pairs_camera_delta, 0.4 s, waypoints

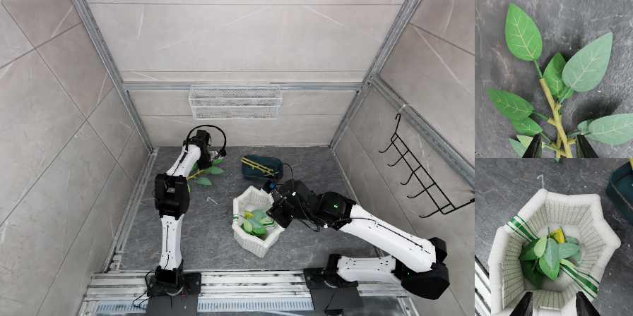R 127 189 701, -46 23 86, 66 -56 50, 37. L -168 31 1017, 0 35 94, 33 88 -33, 30. Camera 902, 1 -65 -76

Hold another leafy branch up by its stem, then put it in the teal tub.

R: rotation rx=+0.0 ry=+0.0 rz=+0.1 grip=+1 | L: position x=-52 y=+21 z=-25 rotation rx=-7.2 ry=+0.7 rz=-10.1 grip=+1
